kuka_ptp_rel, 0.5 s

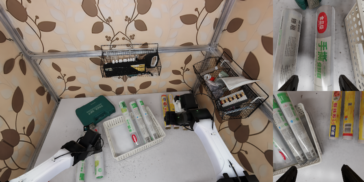R joints 2 81 77 -56 -11 9, 348 -261 215, 49 21 -85, -1 -97 -25, 74. L joints -36 78 49 -38 -19 -41, 286 184 94, 49 6 -87, 18 -98 4, 66. Camera -55 -57 869, 70 -3 -72, -7 -100 -2

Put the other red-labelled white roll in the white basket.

R: GRIP(74.9)
L: PTP_REL {A1 1.32, A2 8.32, A3 -6.26, A4 13.60, A5 3.40, A6 0.11}
L: GRIP(65.9)
